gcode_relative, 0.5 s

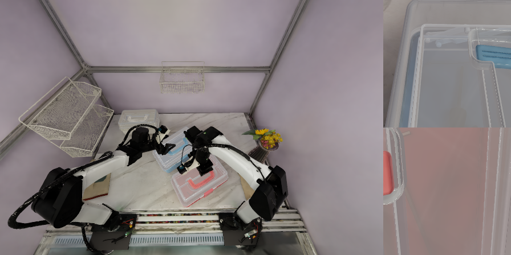R 206 -100 166, -9 14 -99, 86 51 -1, 73. L 365 53 166, 51 -73 -46, -82 -58 1, 73. Camera -55 -61 801, 63 -1 -77, -1 -100 1

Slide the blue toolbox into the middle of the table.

T1 G91 G1 X0.4 Y-0.3 Z-27.6 A0.0 B-0.3 C0.0 S32.4
T2 G91 G1 X0.0 Y-0.4 Z-26.2 A0.2 B0.0 C0.0 S32.5
